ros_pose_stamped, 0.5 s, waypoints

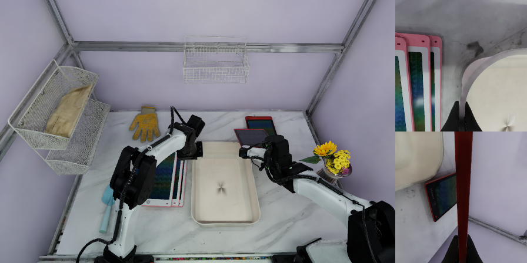R 392 -222 174, 85 -10 -52, 52 0 85, 5. L 409 72 70, 23 -13 -96, 0 -99 14, 4. Camera -126 65 895, 63 -1 -77, -1 -100 1
right_pose: {position: {x: 0.3920, y: -0.2216, z: 0.1738}, orientation: {x: 0.634, y: 0.598, z: 0.314, w: 0.377}}
right_gripper: {position: 0.0048}
left_pose: {position: {x: 0.4090, y: 0.0722, z: 0.0697}, orientation: {x: 0.991, y: 0.006, z: 0.115, w: 0.069}}
left_gripper: {position: 0.0042}

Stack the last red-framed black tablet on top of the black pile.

right_pose: {position: {x: 0.5142, y: -0.3017, z: 0.1235}, orientation: {x: 0.611, y: 0.608, z: 0.351, w: 0.366}}
right_gripper: {position: 0.0000}
left_pose: {position: {x: 0.4100, y: 0.0743, z: 0.0683}, orientation: {x: 0.992, y: 0.008, z: 0.111, w: 0.065}}
left_gripper: {position: 0.0000}
